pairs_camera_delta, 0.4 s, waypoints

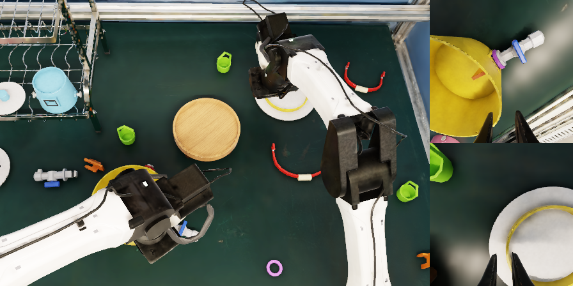R 121 -129 982, -11 14 98, 98 -16 13, 18. L -118 169 755, -11 35 93, 60 77 -22, 25. Camera 866, 5 -43 -90

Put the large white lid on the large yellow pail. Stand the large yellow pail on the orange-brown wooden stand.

R: position x=+0 y=+4 z=+17 rotation rx=-0.1 ry=+0.1 rz=+0.2 grip=-1 | L: position x=+0 y=+4 z=+16 rotation rx=+0.2 ry=-0.2 rz=+0.1 grip=+1
